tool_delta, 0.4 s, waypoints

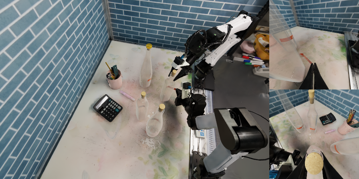R 201 564 433, -62 64 -45, -60 -2 80, 32. L 261 702 434, -26 28 92, 96 1 27, 3. Camera 795, 0 85 53, 100 0 0

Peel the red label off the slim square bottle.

R483496504502493501468 L502523502501500500497
